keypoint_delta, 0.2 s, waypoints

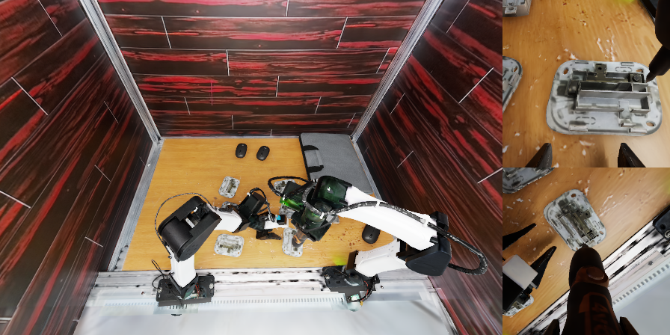R 183 660 233, -1 100 -2, 72 -1 -69, 43. L 124 829 291, 80 58 -12, -14 0 -99, 45. Camera 862, 1 80 60, 100 -1 0

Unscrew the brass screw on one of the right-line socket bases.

R504505498537501464475500524 L505503500499497495502500485
